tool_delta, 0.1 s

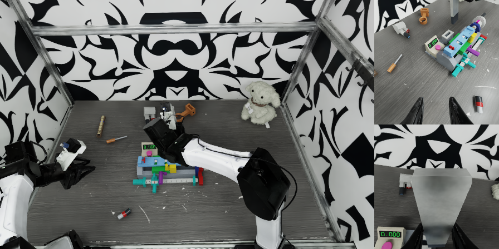R -57 652 539, 3 45 89, 99 -14 4, 35. L -333 664 374, 60 58 56, 67 1 -74, 30. Camera 861, 0 77 64, 100 0 0

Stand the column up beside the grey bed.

R500488497501513511487 L500500500500500500501
